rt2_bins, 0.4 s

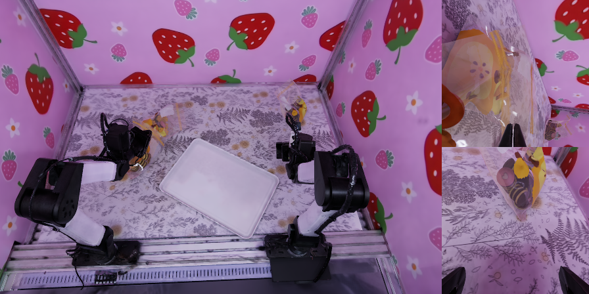R 373 -361 56, 82 -20 -54, -12 -97 19, 93. L 406 197 109, 85 -31 -43, 30 -40 87, 2. Camera -182 -36 913, 54 -4 -84, -4 -100 2

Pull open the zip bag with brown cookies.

0 117 159 136 106 121 141 0 128 124 146 130 128 127 255
